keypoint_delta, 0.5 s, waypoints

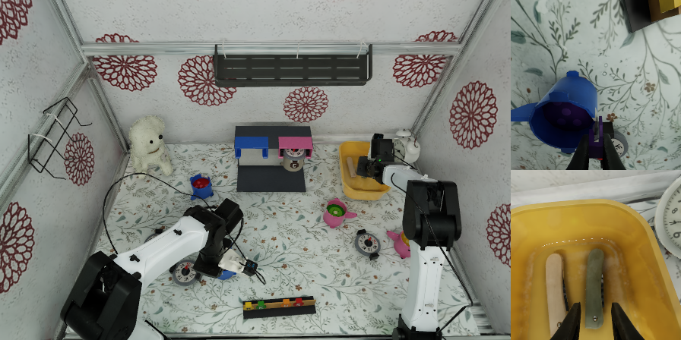R 410 843 718, 15 71 68, 98 -1 -21, 32. L -107 813 328, 0 100 0, -32 1 -95, 11. Camera 897, 0 77 64, 100 0 0

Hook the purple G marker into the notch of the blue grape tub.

R500500500496500500504500499 L502517503506499513499499493
